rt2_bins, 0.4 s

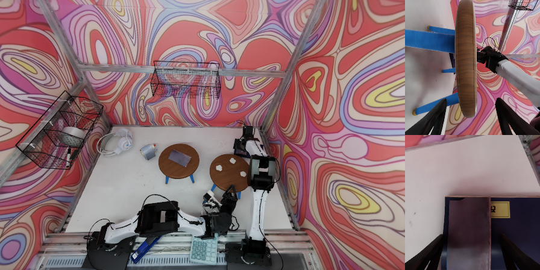R 596 -332 38, 55 -9 -83, -16 -99 0, 82. L 237 -222 129, 96 -27 -1, 0 -1 100, 73. Camera -117 -80 915, 67 2 -74, 7 -100 4

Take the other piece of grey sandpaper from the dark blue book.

0 128 128 123 128 128 128 28 128 128 128 128 128 128 52
